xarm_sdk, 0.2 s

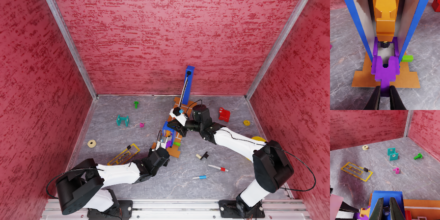R 347 27 204, 31 87 -39, 94 -34 1, 8. L 264 61 91, 78 -30 -55, -36 -93 0, 13. Camera -127 61 893, 64 -1 -77, 0 -100 1
right.set_servo_cartesian([346.6, 27.4, 203.6, 179.2, -66.8, 71.1])
right.set_gripper_position(73)
left.set_servo_cartesian([264.0, 61.4, 91.1, 179.8, -56.9, -20.7])
left.set_gripper_position(121)

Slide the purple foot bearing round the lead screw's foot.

right.set_servo_cartesian([346.8, 27.4, 207.6, 179.3, -66.9, 71.2])
right.set_gripper_position(0)
left.set_servo_cartesian([270.8, 58.4, 90.9, 179.5, -57.1, -20.6])
left.set_gripper_position(0)
